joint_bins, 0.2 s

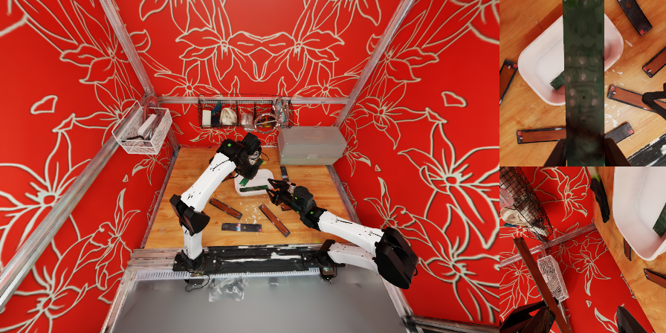R joints 41 67 30 25 -1 110, 290 -51 211, 73 65 -20, -37 13 -92, 54. L joints -39 109 127 -87 -1 -5, 317 48 270, 28 -22 -94, -56 -83 2, 30. Camera -106 68 851, 63 -3 -78, -3 -100 2

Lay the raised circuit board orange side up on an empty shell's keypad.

128 130 128 130 128 128 148 128 129 130 127 128 128 52
